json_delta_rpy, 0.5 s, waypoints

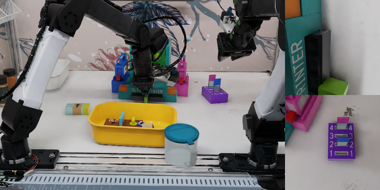R 305 -266 191, 66 14 -74, 21 -98 0, 43. L 361 -11 51, 39 -8 -92, -92 8 -39, 0. Camera -704 -27 467, 93 2 -37, 3 -100 0

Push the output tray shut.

{"right": {"position": {"x": -0.1, "y": -0.9, "z": 0.1}, "rotation": {"roll": 0.1, "pitch": 0.1, "yaw": 0.1}}, "left": {"position": {"x": 10.4, "y": 1.9, "z": -15.9}, "rotation": {"roll": 2.1, "pitch": 0.5, "yaw": -0.2}}}
